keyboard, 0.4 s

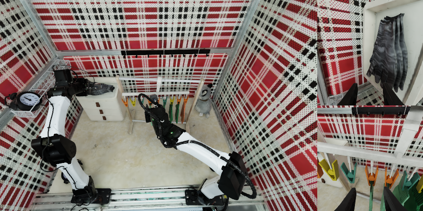R -39 546 489, -27 17 95, 96 0 27, 41. L -427 536 648, 10 51 86, 3 86 -51, 36. Camera 885, 0 75 67, 100 0 0

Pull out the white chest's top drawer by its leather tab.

L> a1 r4 s28 i3 q5 l7
